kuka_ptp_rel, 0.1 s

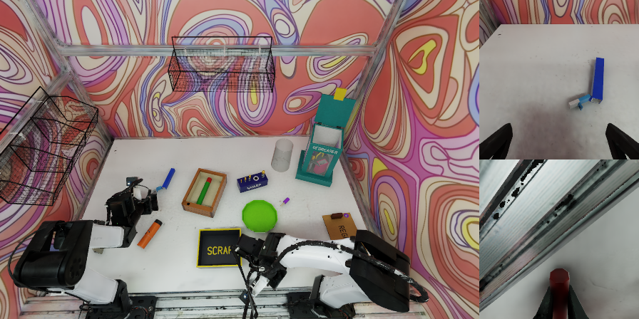R joints 63 78 35 -47 1 -74, 85 -142 16, 0 -1 -100, 68 73 -1, 15. L joints -1 89 20 42 -4 1, 375 313 68, 89 7 -46, 6 -100 -4, 90. Camera -124 -49 874, 64 -2 -77, -3 -100 0

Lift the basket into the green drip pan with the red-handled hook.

R: PTP_REL {A1 -1.11, A2 -2.84, A3 2.41, A4 -3.23, A5 0.84, A6 0.81}
R: GRIP(0.0)
